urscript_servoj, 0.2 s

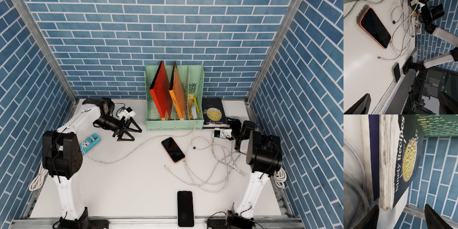R joints -17 122 56 40 -27 -103, 515 -385 51, 90 19 -39, 38 9 92, 62. L joints -7 118 100 -81 62 9, 349 107 194, -20 -86 -47, -10 -46 88, 90. Camera -115 -45 905, 63 -2 -77, -1 -100 1
servoj([-0.2945, 2.1307, 0.9816, 0.6983, -0.4657, -1.7912]) # right
rq_move(80) # right
servoj([-0.1254, 2.0586, 1.7507, -1.4095, 1.0810, 0.1567]) # left
rq_move(1) # left

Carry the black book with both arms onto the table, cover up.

servoj([-0.3055, 2.1836, 0.9913, 0.7083, -0.4916, -1.8033]) # right
rq_move(82) # right
